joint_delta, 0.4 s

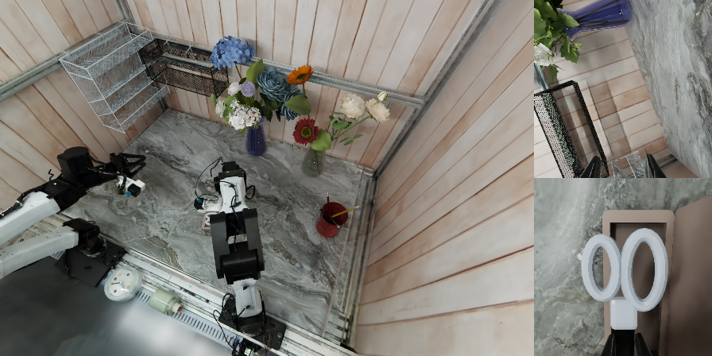R joints 33 104 74 -57 -14 -78, 258 -88 71, -12 24 -96, 93 36 -3, 12. L joints 0 41 23 -3 20 112, 290 248 200, 88 -35 -32, -19 35 -92, 32. Camera -42 -363 860, 54 21 -82, 38 -93 1

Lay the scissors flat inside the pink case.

R496525479541509498488 L500500500501500500501
